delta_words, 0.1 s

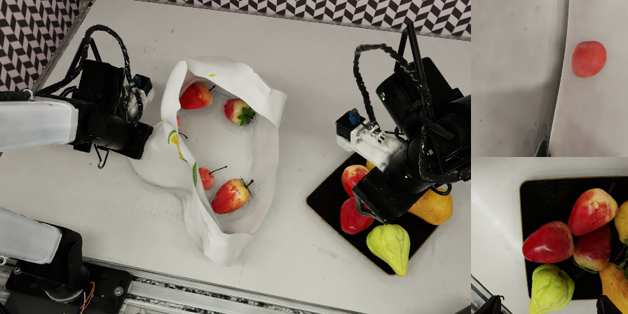R 211 545 281, -11 98 17, 75 -3 66, 68. L -199 666 466, 21 87 45, 92 -1 -40, 2. Camera 690, -1 84 54, 100 1 0

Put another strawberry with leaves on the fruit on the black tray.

R left 26 up 15 away 7 tipaway 3 cw 5 tipright 1 close 1 L right 0 close 2
